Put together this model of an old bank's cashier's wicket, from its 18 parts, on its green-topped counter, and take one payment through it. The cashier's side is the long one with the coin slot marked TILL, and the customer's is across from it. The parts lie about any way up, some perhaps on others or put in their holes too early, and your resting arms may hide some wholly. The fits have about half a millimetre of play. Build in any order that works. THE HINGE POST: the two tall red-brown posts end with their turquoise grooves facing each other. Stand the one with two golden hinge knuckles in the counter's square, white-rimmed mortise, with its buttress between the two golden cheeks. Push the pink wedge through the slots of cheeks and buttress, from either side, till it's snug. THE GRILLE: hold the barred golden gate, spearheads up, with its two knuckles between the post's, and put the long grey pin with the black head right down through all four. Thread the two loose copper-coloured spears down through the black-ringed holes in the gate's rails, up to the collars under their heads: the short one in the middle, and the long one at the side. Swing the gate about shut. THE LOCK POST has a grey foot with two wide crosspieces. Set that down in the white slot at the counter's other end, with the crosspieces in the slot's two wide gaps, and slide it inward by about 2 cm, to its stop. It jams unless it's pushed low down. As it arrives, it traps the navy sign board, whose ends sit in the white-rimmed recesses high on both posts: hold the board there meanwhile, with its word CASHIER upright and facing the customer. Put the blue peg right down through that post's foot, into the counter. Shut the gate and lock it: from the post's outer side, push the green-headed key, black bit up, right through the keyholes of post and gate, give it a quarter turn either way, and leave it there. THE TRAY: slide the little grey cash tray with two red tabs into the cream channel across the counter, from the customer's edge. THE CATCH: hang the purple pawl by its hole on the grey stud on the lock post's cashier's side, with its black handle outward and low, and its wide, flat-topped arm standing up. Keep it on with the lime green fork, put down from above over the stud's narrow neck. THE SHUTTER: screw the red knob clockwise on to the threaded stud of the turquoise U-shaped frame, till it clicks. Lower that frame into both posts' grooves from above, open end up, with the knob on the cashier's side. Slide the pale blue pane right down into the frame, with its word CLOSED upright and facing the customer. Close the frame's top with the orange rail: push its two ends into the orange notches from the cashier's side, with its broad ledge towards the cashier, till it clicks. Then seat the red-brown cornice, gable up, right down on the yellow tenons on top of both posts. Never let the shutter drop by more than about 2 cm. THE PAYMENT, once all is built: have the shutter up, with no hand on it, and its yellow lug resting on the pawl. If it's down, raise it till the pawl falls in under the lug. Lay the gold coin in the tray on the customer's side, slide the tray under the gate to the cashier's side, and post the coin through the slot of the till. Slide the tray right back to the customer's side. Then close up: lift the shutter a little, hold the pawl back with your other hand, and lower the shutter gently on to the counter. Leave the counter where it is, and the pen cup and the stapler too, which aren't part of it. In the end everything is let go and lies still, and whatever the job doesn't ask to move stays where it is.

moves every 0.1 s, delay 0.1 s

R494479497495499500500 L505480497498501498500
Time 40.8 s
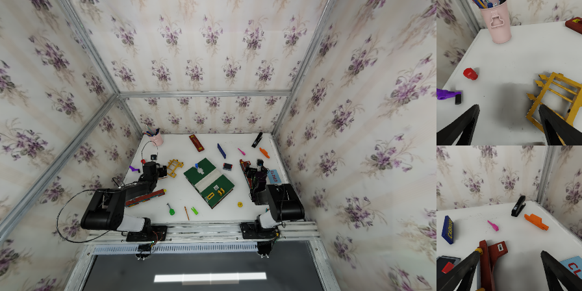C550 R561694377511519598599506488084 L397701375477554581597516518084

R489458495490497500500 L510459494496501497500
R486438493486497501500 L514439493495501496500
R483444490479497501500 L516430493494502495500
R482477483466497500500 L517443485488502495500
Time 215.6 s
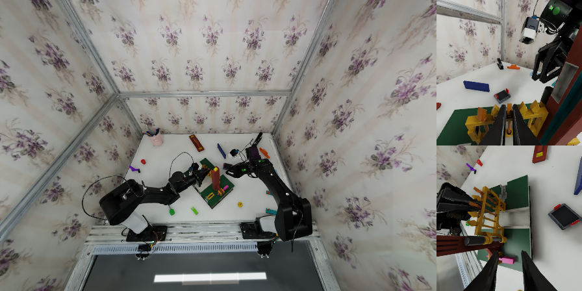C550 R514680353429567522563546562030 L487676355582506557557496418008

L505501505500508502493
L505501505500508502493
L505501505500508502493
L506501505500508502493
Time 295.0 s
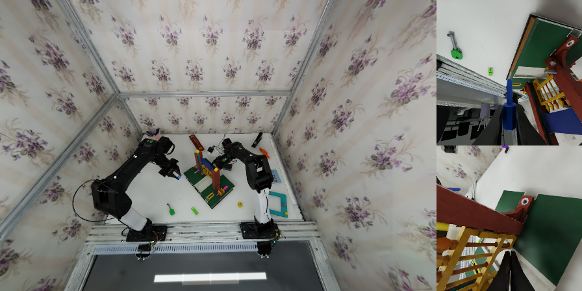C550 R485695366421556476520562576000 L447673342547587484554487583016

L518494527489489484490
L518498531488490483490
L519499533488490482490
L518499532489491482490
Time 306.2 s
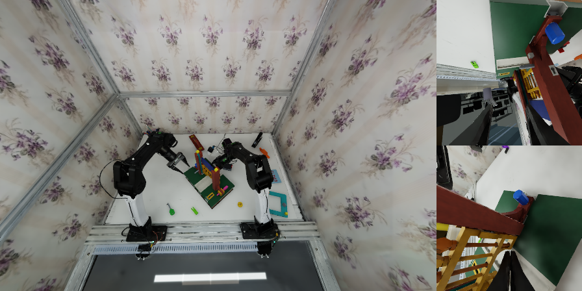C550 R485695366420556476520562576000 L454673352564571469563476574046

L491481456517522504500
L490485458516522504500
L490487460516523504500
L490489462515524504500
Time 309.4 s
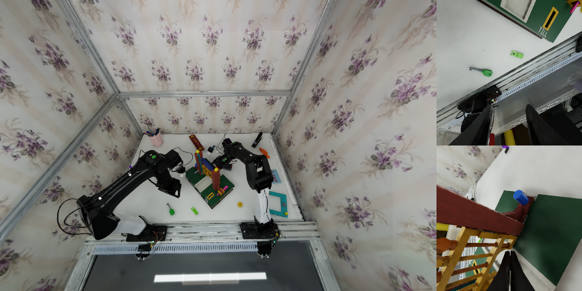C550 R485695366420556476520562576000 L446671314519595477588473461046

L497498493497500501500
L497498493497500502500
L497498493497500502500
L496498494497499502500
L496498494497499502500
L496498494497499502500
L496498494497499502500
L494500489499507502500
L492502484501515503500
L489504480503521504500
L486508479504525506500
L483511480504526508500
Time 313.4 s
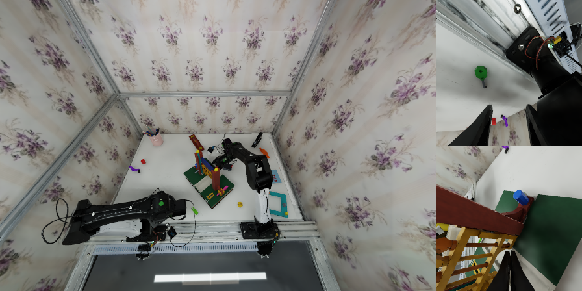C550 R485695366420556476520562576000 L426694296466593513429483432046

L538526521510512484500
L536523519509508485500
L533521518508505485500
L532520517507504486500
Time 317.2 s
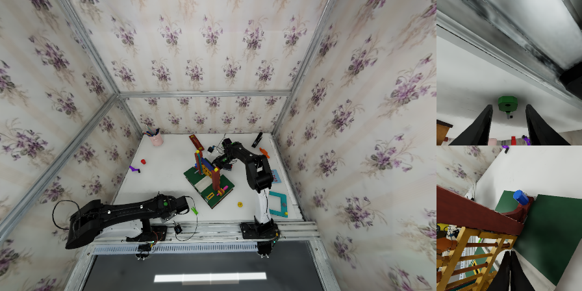C550 R485695366420556476520562576000 L432716307483596523420499440046

L502506501
L502503500
L501502499
L500502498
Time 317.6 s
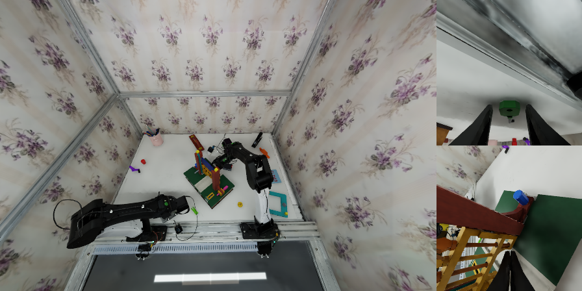C550 R485695366420556476520562576000 L432717308483596523419500441046

L500502498
L500502498
hold
hold
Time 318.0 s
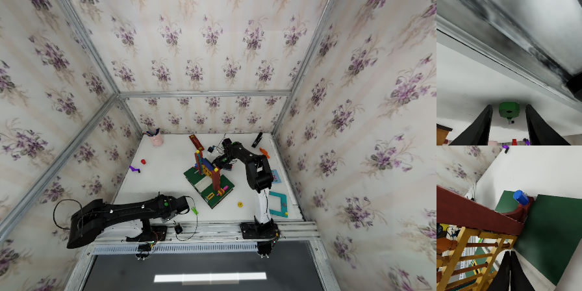C550 R485695366420556476520562576000 L432717308484596522419500441046

L500500500500500500460
L500500500500500500460
L499500499500500501475
L499500499500500501476
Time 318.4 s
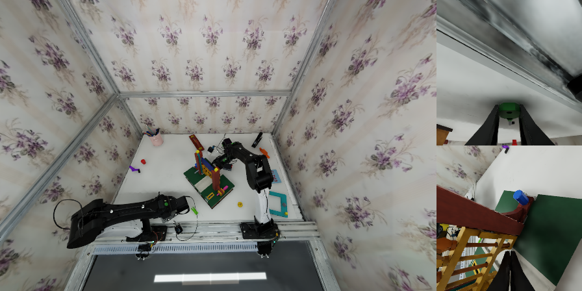C550 R485695366420556476520562576000 L433718308484596522419500441025

L499500499500500501476
hold
L499491500
L498482500
L499474500500499500490
L503468502
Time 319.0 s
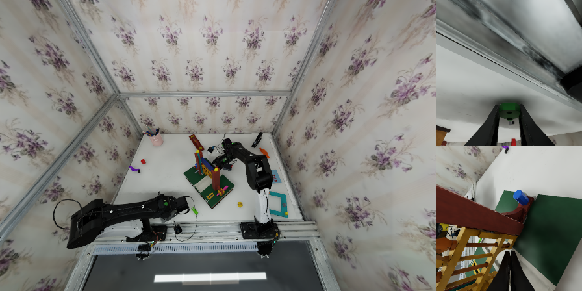C550 R485695366420556476520562576000 L431716307482596521419498441025

L503475501
L500485500
L499492499
L501494500
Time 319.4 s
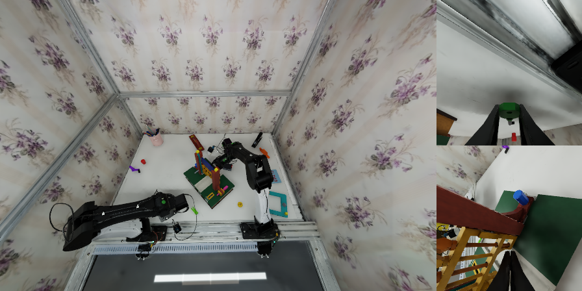C550 R485695366420556476520562576000 L432710307483596522419499441025

L503494502
L504494502
L504494502
L504495502
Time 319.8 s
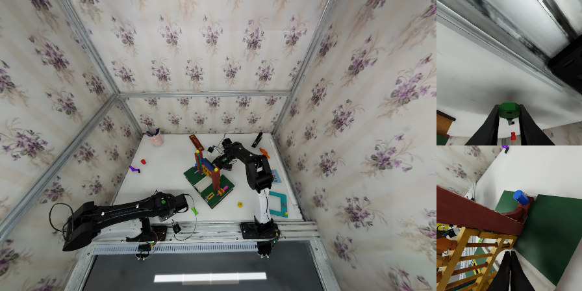C550 R485695366420556476520562576000 L432710307482596521419498441025

L502498501
hold
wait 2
R504499505502503499500 L509489504500495497490
R508497510505506498500 L519478508501491493490
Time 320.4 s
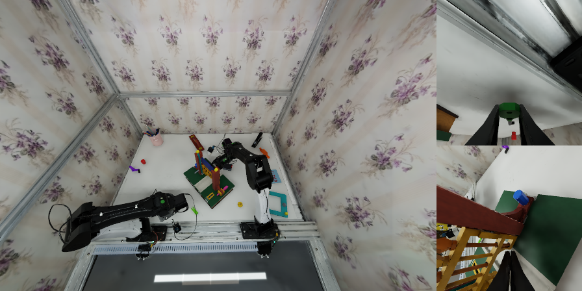C550 R485695366420556476520562576000 L432709307484596522420500440025

R511496514506508497500 L527469512501487490490
R514493518508510496500 L527468511500486490490
R515493521510511495500 L523470510499485491490
R515495519509511495500 L519473508498486492490
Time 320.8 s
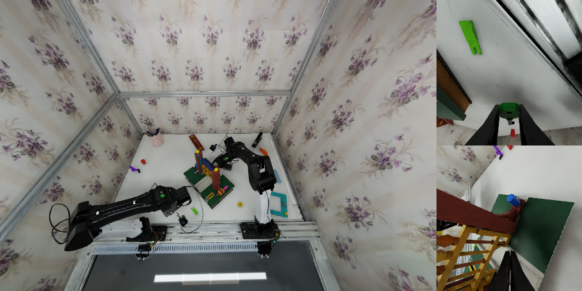C550 R488693370420558484526558577000 L442698312493597523428511432025

R516495520509511495500 L519472508498485491490
R516494522510512495500 L519471509498484490490
R515495520509511496500 L517475508498486491490
R510497514506508497500 L518474509497485490490
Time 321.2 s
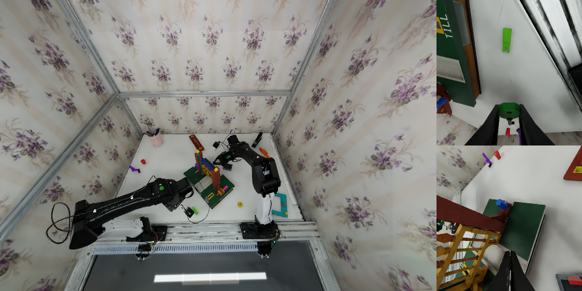C550 R492691375421561497536550579000 L449688315501597523440519422025

R505500509504505497500 L519473509497484489490
R503502505502503498500 L516478508497486490490
R502503503501502498500 L518476509497485489490
R502503502 L518474510496483488490
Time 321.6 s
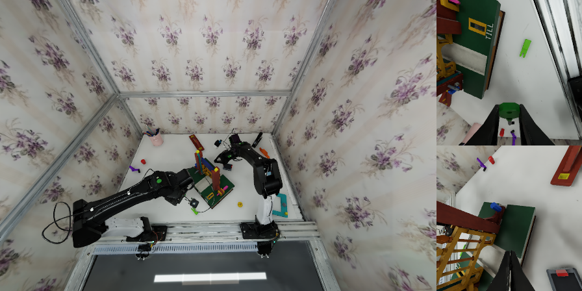C550 R494689378421562503539547579000 L454678318509597522455524414025

R502503502 L516480509497487490490
R502502502 L517478510498486488490
L518477510497484487490
L521471515496481484490
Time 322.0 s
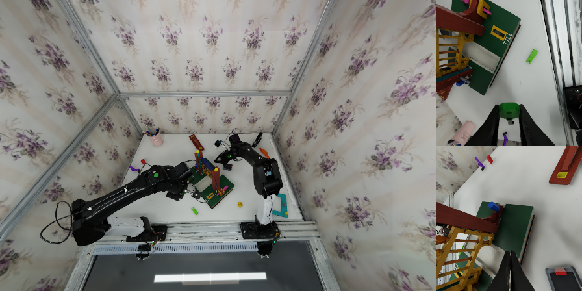C550 R494690378422563504541546579000 L458670321515596521471525408025

L523469517496480483490
L521471517495480483490
L521473516495480482490
L521474517494480482490
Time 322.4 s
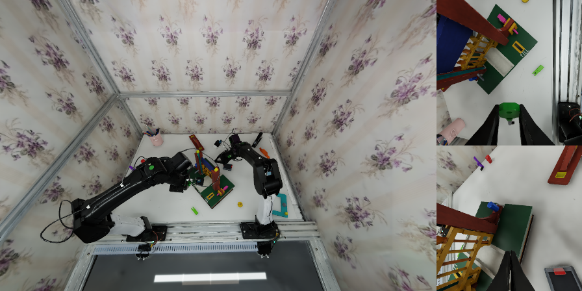C550 R494690379422563504541546579000 L463660326527594523494526404025

L521474518494480481490
L522474520494481480490
L522475521494481480490
L523475523495482479490
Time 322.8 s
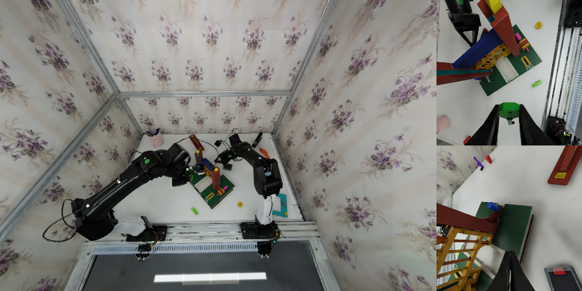C550 R494690379422563504541545579000 L467652330537590524518519403025

L524474525495482478490
L524475527495482478490
L524474528495482477490
L525474530495483476490
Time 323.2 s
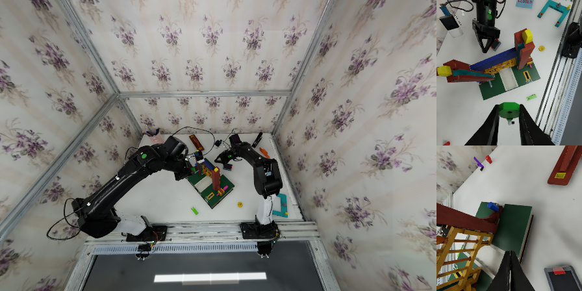C550 R494690379422563504541545579000 L470646336547584527539508408025

L524474531495483476490
L524474533495484476490
L524474534496484475490
L522476535496486476490
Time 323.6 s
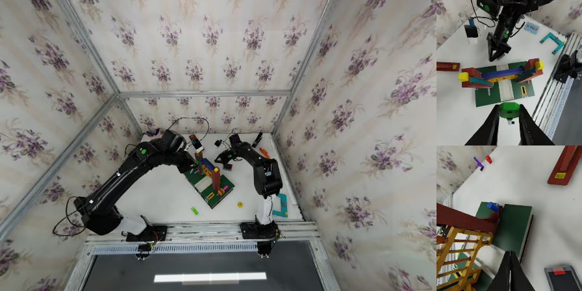C550 R494690379422563504541545579000 L474640343556577530556492417025

L520477533497488478490
L519480530498490480490
L517483522501494485490
L515484520502495487490
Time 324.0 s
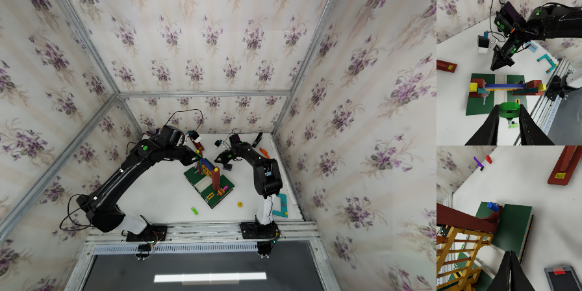C550 R494690379422563504541545579000 L477637350564569534564476427025

L513487519502496488490
L512489521501496489490
L512490521501496490490
L512492520501497490490
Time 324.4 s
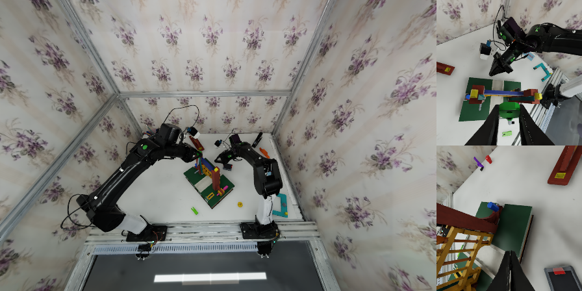C550 R494690379422563504541545579000 L478634352568565535566469431025

L511491520502497490490
L510490518503497491490
L509492515504498493490
L509495513504500495490
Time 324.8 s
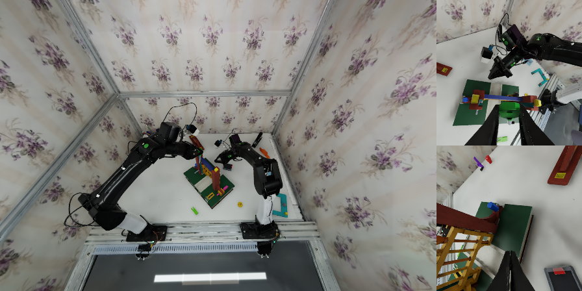C550 R494690379422563504541545579000 L479633355570561537566463435025

L508497512504500496490
L508498511504501497490
L508498511504500497490
L507499511504501497490
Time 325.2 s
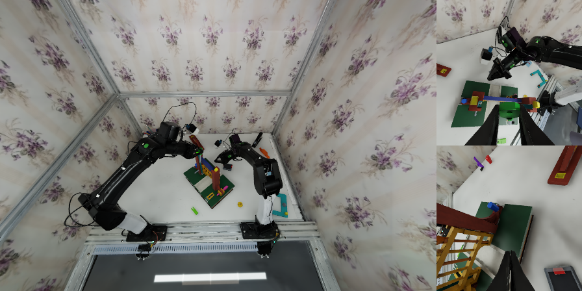C550 R494690379422563504541545579000 L480632356571560537566462435025

L506499510504500497490
L505498507503500498490
L503497504
L502496502
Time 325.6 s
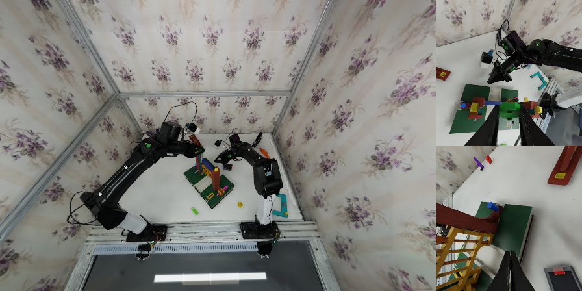C550 R494690379422563504541545579000 L481633358572558538565463434025

L501497501
hold
hold
L501497508497497495490
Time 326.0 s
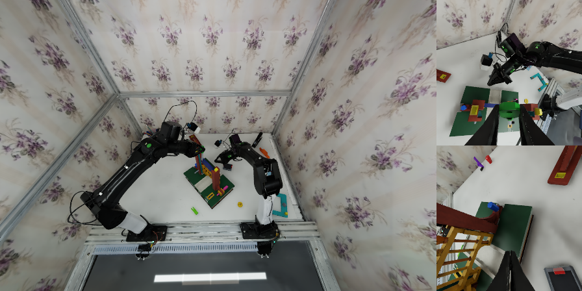C550 R494690379422563504541546579000 L481632359572557539565463434025

L503496517495494490490
L503495525493492485490
L504496528492492483490
L504499528491492483490
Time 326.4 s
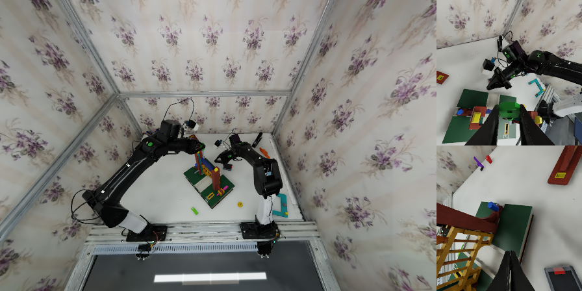C550 R494690379422563504541546579000 L481631364575552541565455439025

L504499528491493482490
L503501527491494482490
L502501528492494482490
L502503527492495482490
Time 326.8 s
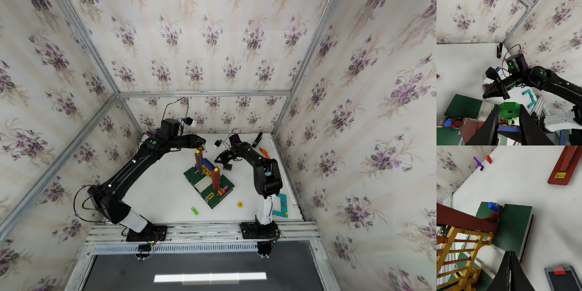C550 R494690379422563504541546579000 L481633373579544544562439450025

L501504527492495482490
L498509530491495481490
L495514534491495479490
L497509525493497484490
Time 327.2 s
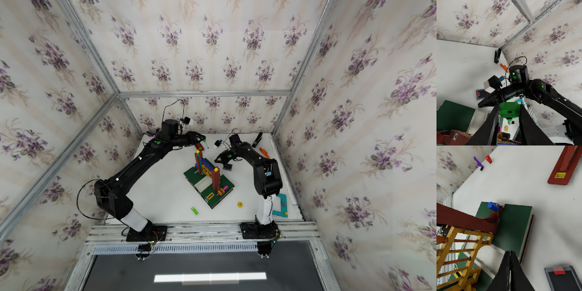C550 R494690379422563504541546579000 L480638383582533546552423462025

L495513523494498483490
L494513522494498482490
L493514519495499484490
L490521520494499484490
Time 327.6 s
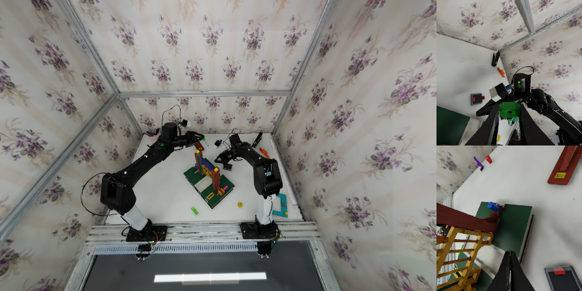C550 R494690379422563504541546579000 L478644390584525547542414471025

L489523517494499484490
L488523514494500485490
L486525511494500485490
L485526507495500486490
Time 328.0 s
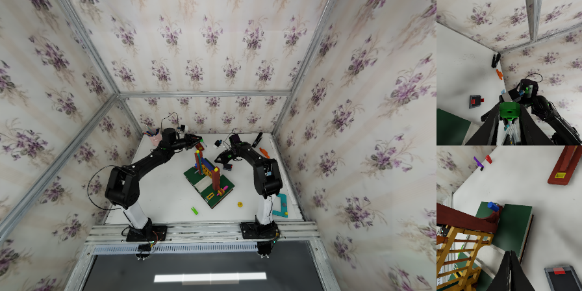C550 R494690379422563504541546579000 L474654396586518548531407480025

L485527504496500486490
L484528500496501487490
L483528497496501488490
L485524495497501489490
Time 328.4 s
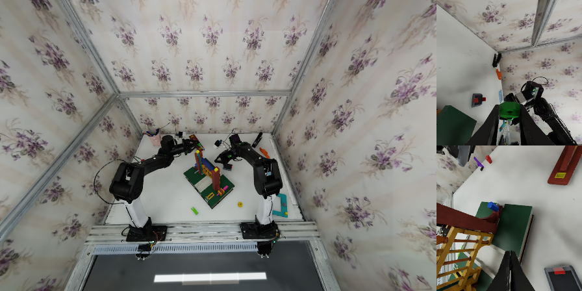C550 R494690379422563504541546579000 L467668397587511548518402490025

L485523491498502489490
L485525488498502490490
L485522486498502491490
L487518486498501493490
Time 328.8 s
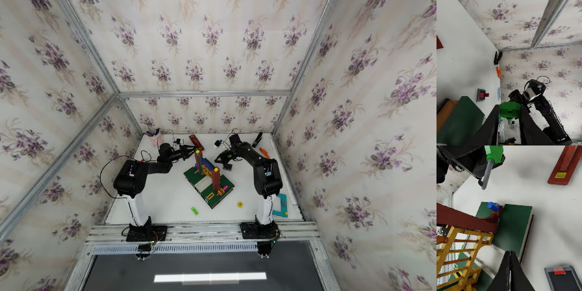C550 R494690379422563504541546579000 L462679394588506547509400496025

L491510488500501494490
L493506490500501495490
L494507491500501496490
L493508492499501497490
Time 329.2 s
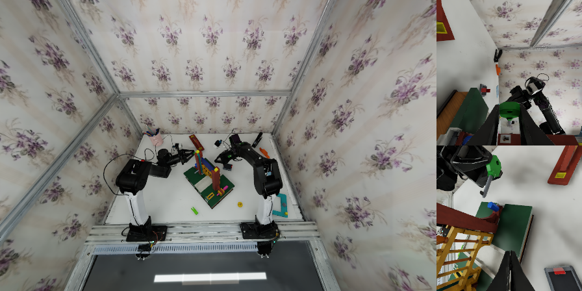C550 R494690379422563504541546579000 L460682391589502546503400497025

L494509492
L494510492499500498490
L498509490498500498490
L502509489
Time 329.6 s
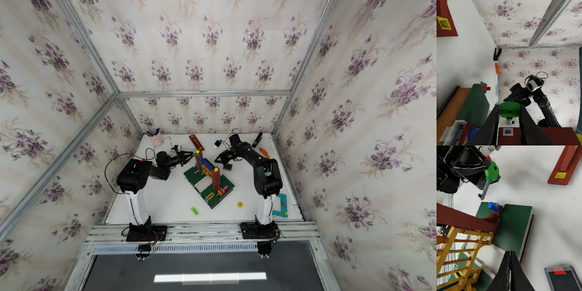C550 R494690379422563504541546579000 L458684389589500546501400498025

L502506491
L504504492
L505503493
L507503492
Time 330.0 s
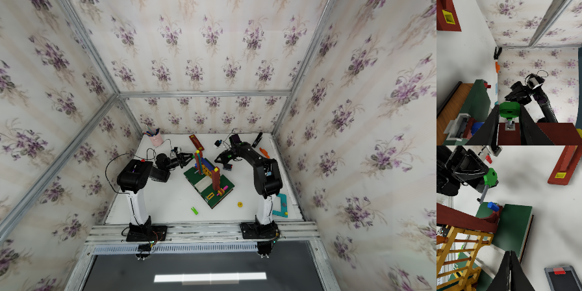C550 R494690379422563504541546579000 L458685387589500546500400499025

L509502492
L508500492
L506499495
L503498497
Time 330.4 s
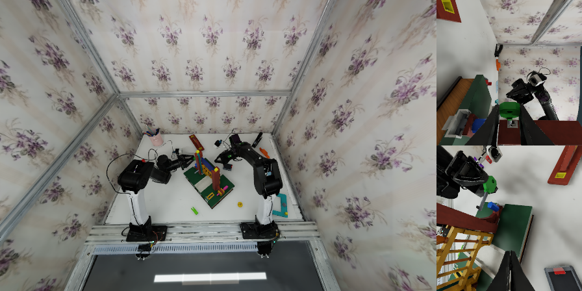C550 R494690379422563504541546579000 L461687384590501545500400500025

L502496499
L501496499
L501496499
L501496499
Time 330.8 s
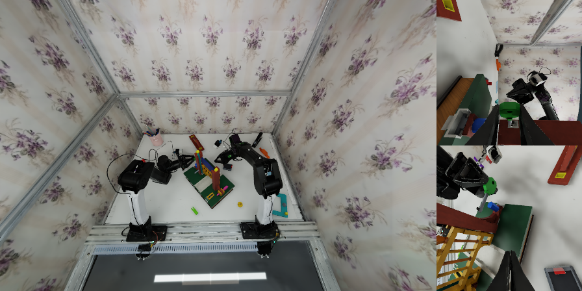C550 R494690379422563504541546579000 L461687384589500545500400500025

L501496499
L501495499
L500494500
L500495500
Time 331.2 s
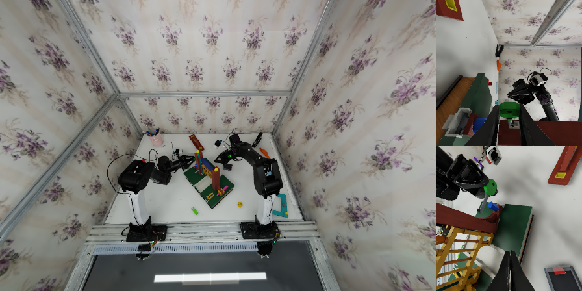C550 R494690379422563504541546579000 L461687384589501546500400501025

L500497500
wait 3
L501500498500501500490
L503500497
L504500496499502499490
L505500495498502498490
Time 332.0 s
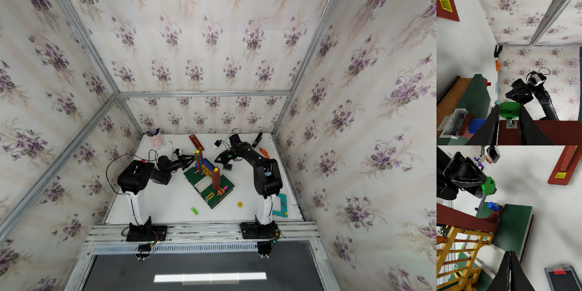C550 R494690379422563504541546579000 L461686383589500546500400500025

L504500496
L502501497
L501502498
L500502499
